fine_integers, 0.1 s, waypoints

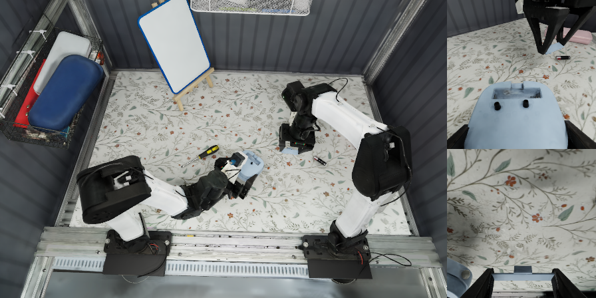R 290 -173 114, -7 6 -100, -10 -99 -5, 54. L 219 -15 104, 72 -62 -32, -66 -75 0, 88. Camera -169 45 885, 51 0 -86, 3 -100 1
28957,-17253,11369,-30842,1503,1120,5426,21867,-1535,10352,21189,-7991,15279,8827

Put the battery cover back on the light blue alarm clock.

27483,-14525,15245,-29971,5099,2526,5164,21864,-1557,10391,21135,-8079,15283,4748
